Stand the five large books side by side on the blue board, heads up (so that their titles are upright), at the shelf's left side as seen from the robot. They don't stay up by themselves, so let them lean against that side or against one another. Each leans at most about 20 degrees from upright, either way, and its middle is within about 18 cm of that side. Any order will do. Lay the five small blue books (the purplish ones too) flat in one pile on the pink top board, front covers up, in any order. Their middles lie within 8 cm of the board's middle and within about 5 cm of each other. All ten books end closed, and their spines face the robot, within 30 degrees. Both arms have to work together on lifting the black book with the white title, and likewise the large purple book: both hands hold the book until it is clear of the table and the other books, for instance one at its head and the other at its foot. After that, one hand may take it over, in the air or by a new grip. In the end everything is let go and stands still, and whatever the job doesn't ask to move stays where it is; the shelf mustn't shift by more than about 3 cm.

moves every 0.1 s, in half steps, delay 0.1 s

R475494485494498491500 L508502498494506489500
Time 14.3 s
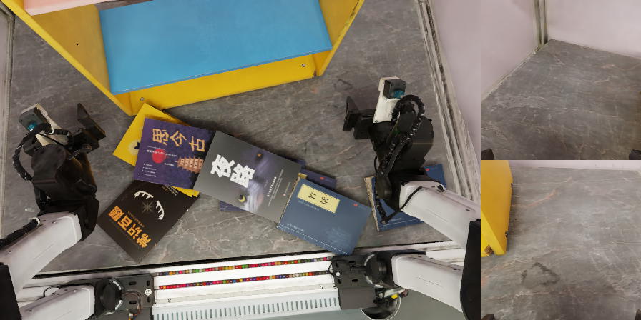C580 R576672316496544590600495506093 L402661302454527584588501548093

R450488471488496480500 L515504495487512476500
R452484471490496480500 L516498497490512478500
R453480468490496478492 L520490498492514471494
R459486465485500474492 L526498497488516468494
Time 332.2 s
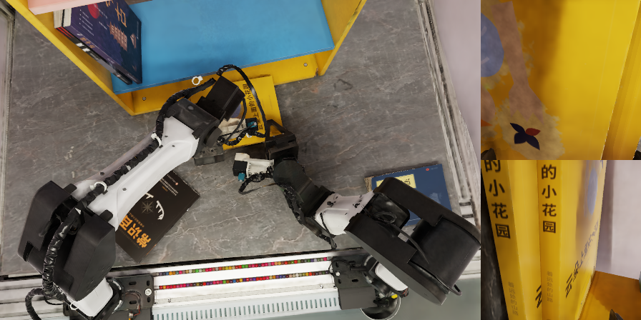C580 R519681300473537589491407536059 L480683298493597524517525405090

hold
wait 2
R500498502 L500500492510498500500
L499500484518496499500
L502498477518496499500
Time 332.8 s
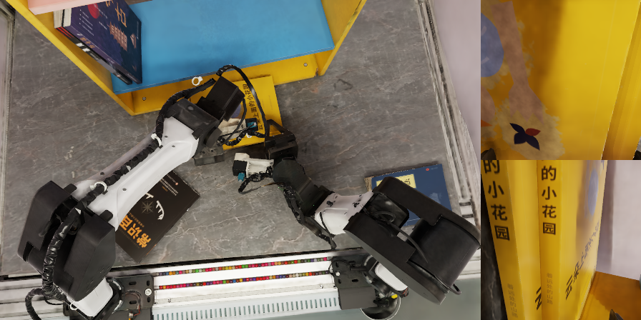C580 R519682300472539588490408538059 L480683297493596526518527405090

R501492504 L505494475513496502500
R501490506 L508488470505498503500
R501490506 L510484466
R501490504 L507468462
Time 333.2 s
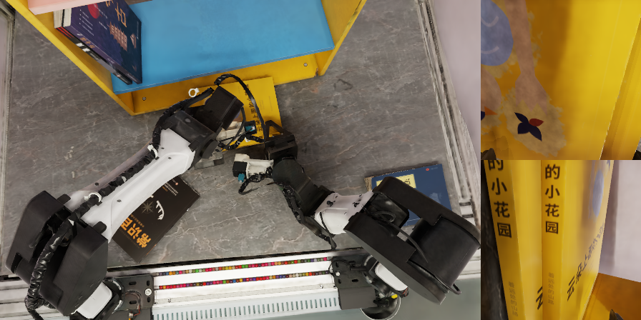C580 R519682300472539588490408538059 L479682297492594532519533408090

R500492502 L505458460
R496492523 L486446450
R491492547 L473444434489504498500
R489492547 L475468425481506498500
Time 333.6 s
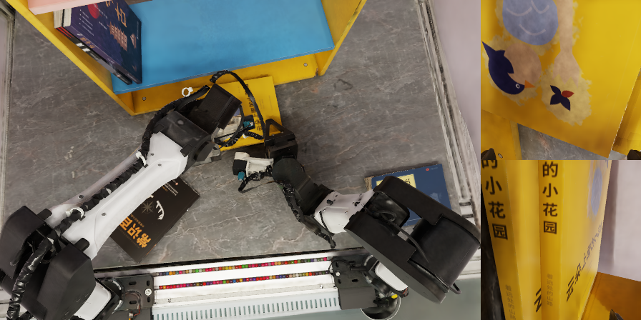C580 R519682301473539588490408538059 L477673299491591541521542412090

R487498529502498502485 L462488412474508501500
R489496514505498505484 L457510406468510502500
R489494514507498507491 L453518403466512503500
R489488516508498509500 L466516409467512500500
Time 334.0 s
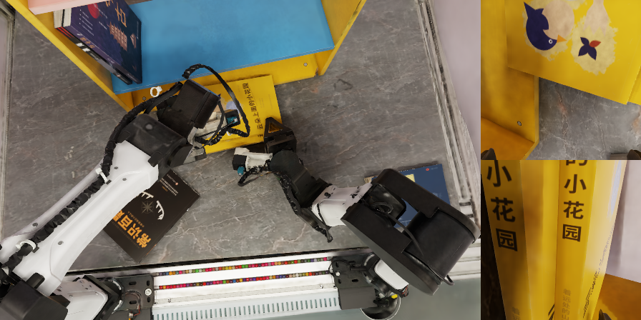C580 R519684304475542587488409540044 L468664298490589544524545414090

R489494508507498507485 L492522418469514498500
R491502504505498507485 L514532424469514496500
R491500504505498507489 L520542425469514496500
R491500504505496505491 L520544427469512496500
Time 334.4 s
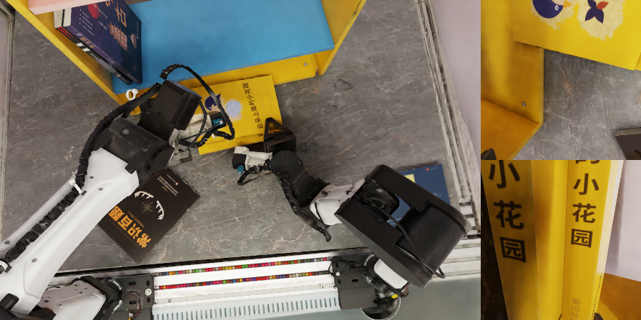C580 R519685304475540588490408538035 L463661296488589545523546414090

R491498504503496504489 L522542426468512494500
R493498503500496502491 L523538430470512494500
R494498499498496500488 L522532437472510493500
R493498497494494499490 L521522451478508492500
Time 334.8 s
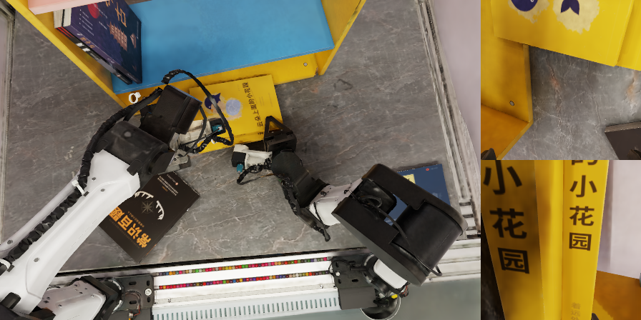C580 R519682305475535590492406534030 L463664292488591540521541411090

R495500495494494499491 L518512466484506493500
R496508491489494498476 L510508480491502494500
R496506491489494498476 L506504491495500497500
R496500491489494498477 L504504497
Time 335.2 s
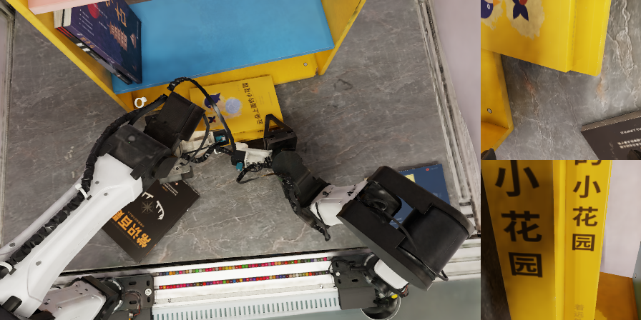C580 R519680306475534591493406533025 L465666287492594533519534408090

R496502491491496498490
R496500489493496497490
R494498489494494499490
R496498491494496499490
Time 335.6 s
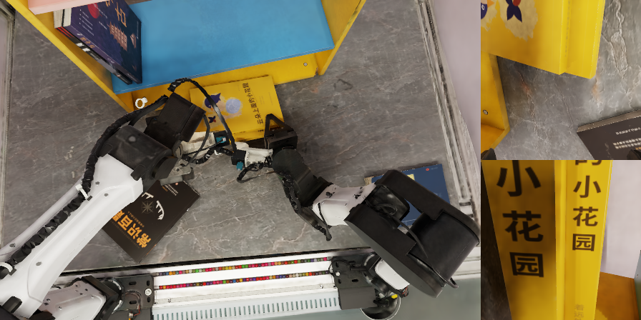C580 R519679306475536590492407535025 L465666287492594532520533408090

R496500491496496499490
R494502491496494499490
R495502493496496499490
R495502493496496499490
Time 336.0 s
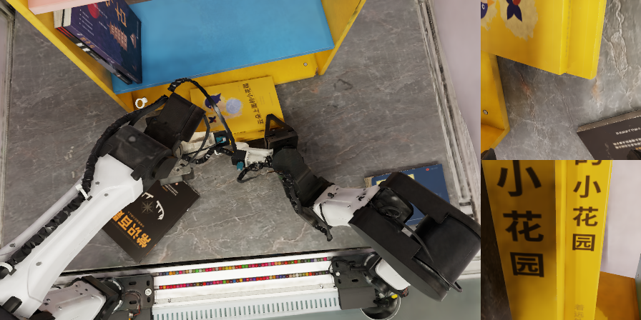C580 R519679305475536590492407536025 L465666287492594532520533408090

R495502493496494499490
R497502494
R497502494
R495504495
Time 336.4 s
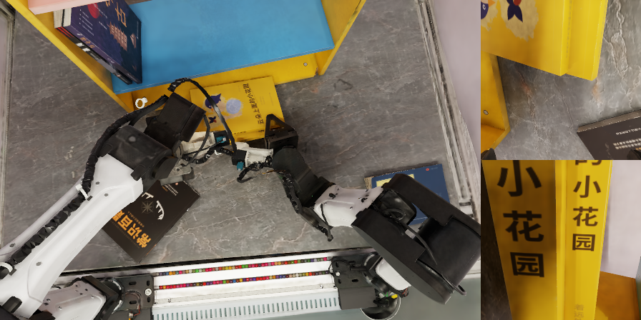C580 R519678305475537589492407536025 L465666287492594532520533408090

R497504494
R497504496
R497504496
R497504496
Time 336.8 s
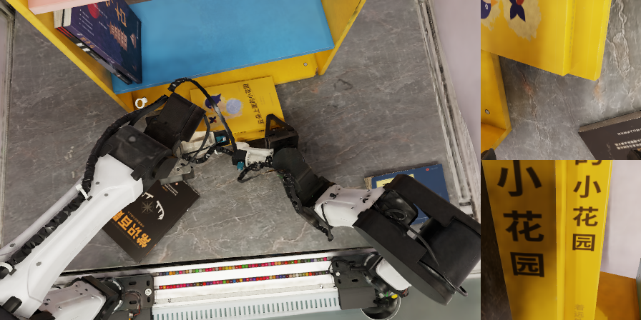C580 R519678305474538589492407537025 L465666287492594533520534408090

R498494490502498500490 L480494494
R499482484 L458486486
R503470471508498500490 L435474478
R505460460515500503490 L419460473
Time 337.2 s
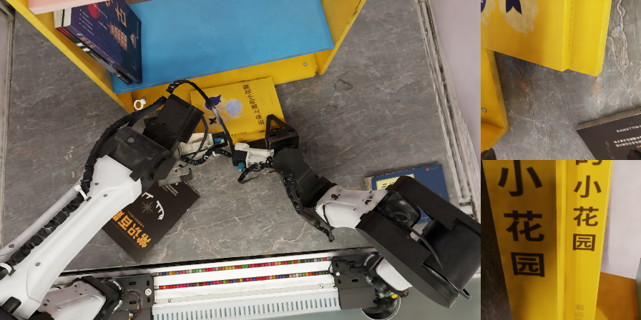C580 R519677303473538589490408537025 L461666285491594532520533408090

R504464469515502505490 L434460476
R508454468520504508490 L437466469497506496500
R512444467522508510479 L434472466493508497500
R514440467525508512479 L436476466493506497500
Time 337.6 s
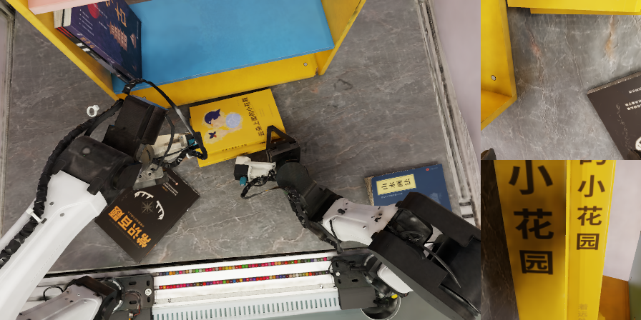C580 R519676297470537588487407535023 L451660284491593535522536409090

R512434469525510515479 L434470464493506497500
R515428475526512519490 L434470462495508497500
R515426481525514522490 L440476463493508497500
R493420487523516534490 L450482461495494493500
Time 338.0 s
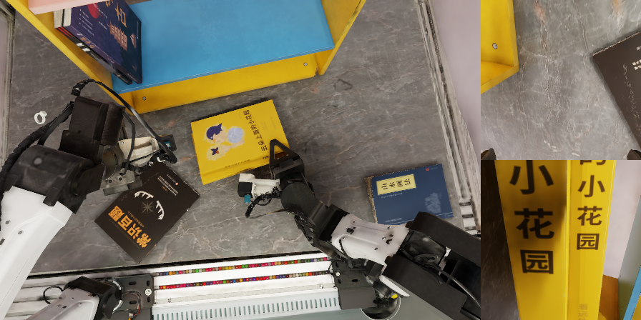C580 R521674287468535588481407530023 L438655280490593534523536410090

R472416493521520547490 L464488460496478489500
R456412496518522560490 L466492460499464484500
R449406500516524572490 L465492458500454482500
R445398509514528581490 L466490462502450479500
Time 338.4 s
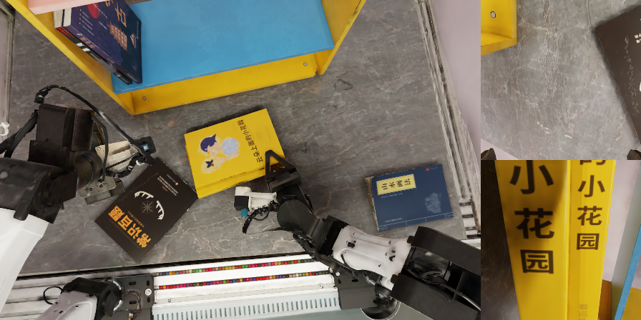C580 R516672281465532588486405529023 L432653276489594533536535414090

R445398511512530585490 L466490464502446477500
R447394510511530589490 L468492463502446477495
R447392510510530594490 L470494463504446477495
R449390512507530597490 L474494462504446477495
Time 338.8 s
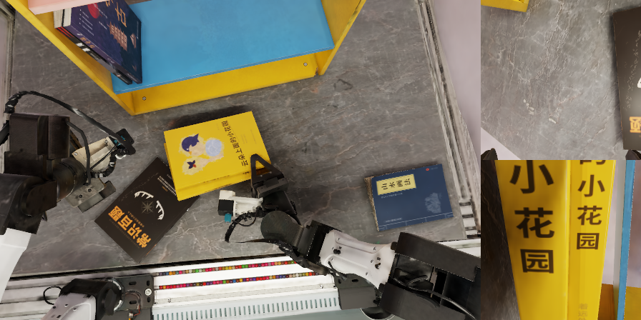C580 R507668279462526589504405530023 L426652272487594533560534427086

R449388512505530601490 L475494464504444477500
R449388512506528603490 L475494466506444476500
R451392510503528601490 L477496466506444476500
R453396509501528602490 L477496466506446476500
